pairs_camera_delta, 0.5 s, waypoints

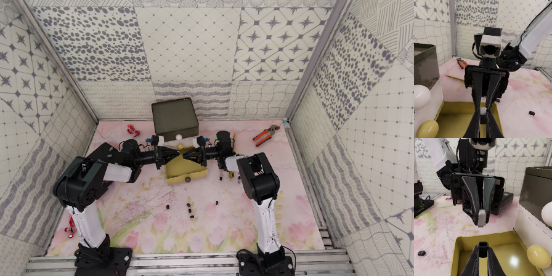R -94 81 904, -99 10 -3, -10 -78 62, 11. L -133 66 875, 98 -15 15, 21 71 -68, 9. Camera 908, 1 -61 -79

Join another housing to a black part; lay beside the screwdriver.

R: position x=-11 y=-5 z=-11 rotation rx=+0.8 ry=-2.3 rz=-1.6 grip=-11 | L: position x=+9 y=-9 z=-14 rotation rx=+5.5 ry=+2.8 rz=+1.3 grip=-9
